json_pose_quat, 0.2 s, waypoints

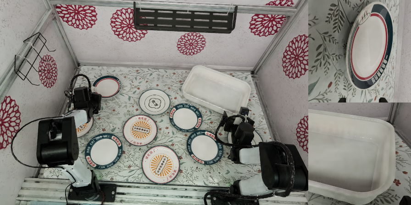R 365 -344 96, 95 -18 -26, -18 -98 2, 94. L 441 356 78, 79 -5 -61, 60 -13 79, 32. Camera -117 49 900, 56 1 -83, 5 -100 2
{"right": {"position": [0.365, -0.344, 0.096], "rotation": [0.062, 0.792, -0.068, 0.604], "gripper": 0.094}, "left": {"position": [0.441, 0.356, 0.078], "rotation": [0.309, 0.680, 0.585, 0.316], "gripper": 0.032}}

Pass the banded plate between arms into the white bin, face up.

{"left": {"position": [0.446, 0.356, 0.078], "rotation": [0.332, 0.661, 0.605, 0.296], "gripper": 0.031}}
